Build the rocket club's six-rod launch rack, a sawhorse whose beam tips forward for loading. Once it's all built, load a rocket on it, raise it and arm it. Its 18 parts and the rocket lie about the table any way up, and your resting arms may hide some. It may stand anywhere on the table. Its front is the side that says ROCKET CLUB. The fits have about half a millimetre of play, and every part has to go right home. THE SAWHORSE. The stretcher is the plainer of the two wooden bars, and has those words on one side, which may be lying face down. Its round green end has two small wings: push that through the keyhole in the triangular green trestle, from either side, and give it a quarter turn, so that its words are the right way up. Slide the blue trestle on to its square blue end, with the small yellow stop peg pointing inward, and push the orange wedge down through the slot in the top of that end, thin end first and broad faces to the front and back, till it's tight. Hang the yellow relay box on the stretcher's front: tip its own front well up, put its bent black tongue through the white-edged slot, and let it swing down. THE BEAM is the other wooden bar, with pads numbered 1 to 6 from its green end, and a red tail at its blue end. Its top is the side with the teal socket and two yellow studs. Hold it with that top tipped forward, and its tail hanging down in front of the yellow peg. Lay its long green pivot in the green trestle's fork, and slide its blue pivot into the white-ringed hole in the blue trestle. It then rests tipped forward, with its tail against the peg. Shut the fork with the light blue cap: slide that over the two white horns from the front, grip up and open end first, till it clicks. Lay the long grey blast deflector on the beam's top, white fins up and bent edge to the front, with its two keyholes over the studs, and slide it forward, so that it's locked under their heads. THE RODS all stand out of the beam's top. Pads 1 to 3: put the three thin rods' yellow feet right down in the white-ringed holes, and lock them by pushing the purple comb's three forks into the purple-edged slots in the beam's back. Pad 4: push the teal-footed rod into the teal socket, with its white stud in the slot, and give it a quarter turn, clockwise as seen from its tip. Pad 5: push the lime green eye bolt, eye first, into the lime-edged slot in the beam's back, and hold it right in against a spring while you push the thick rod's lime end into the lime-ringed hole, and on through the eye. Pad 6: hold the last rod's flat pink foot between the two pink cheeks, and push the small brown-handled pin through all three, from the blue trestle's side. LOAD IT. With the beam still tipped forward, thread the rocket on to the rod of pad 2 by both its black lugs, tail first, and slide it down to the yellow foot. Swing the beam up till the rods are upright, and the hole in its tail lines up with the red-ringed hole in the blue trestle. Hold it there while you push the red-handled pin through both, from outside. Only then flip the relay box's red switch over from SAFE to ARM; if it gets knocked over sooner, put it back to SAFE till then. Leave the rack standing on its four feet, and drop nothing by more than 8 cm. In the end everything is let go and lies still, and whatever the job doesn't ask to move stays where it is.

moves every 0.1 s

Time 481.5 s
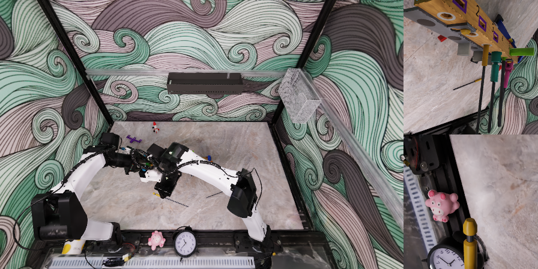C549 R461670320466589471523538589007 L441674359574563524546427550029

R486454492489507517493
R487450492488507518493
R487446492487506519493
R487446492489505518493
R488441491489504519493
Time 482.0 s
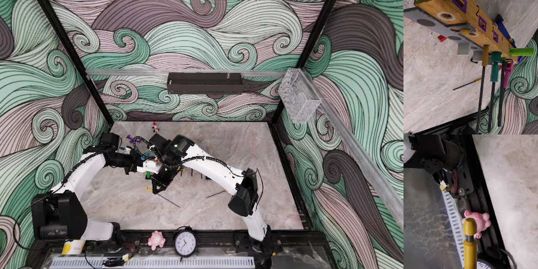C549 R457658320450578463525554581007 L441674359574563524546427550029

R490440490488504519493
R492444490488503518493
R495442489487503518493
R497438489487502519493
R498436488488501520493
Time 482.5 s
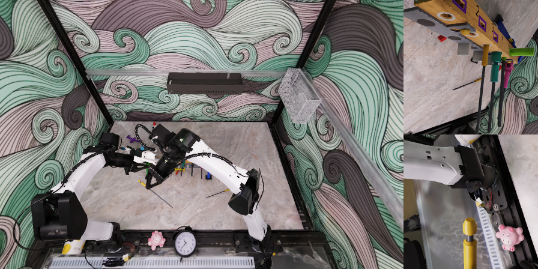C549 R453644319437564456521568570007 L441674359574563524546427550029

R501431487489500521493
R504430485488498521493
R506429485488498520493
R510429484488496520493
R513431483488495519493
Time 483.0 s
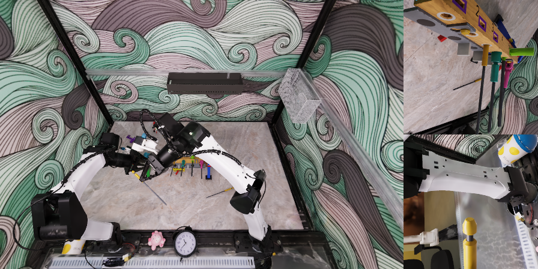C549 R453628317428547450511579560007 L441674359574563524546427550029

R515431482488494519493
R514446484491495515493
R517447483492494515493
R521445481492492515493
R525438480492491517493
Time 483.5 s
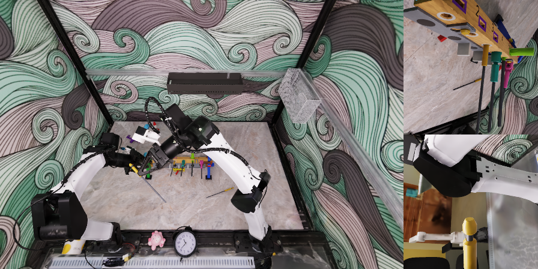C549 R457611314424528442496587548007 L441674359574563524546427550029

R522449482494492514493
R521459486491492510493
R521463488489493507493
R517469497488496505493
R510479505488498501493
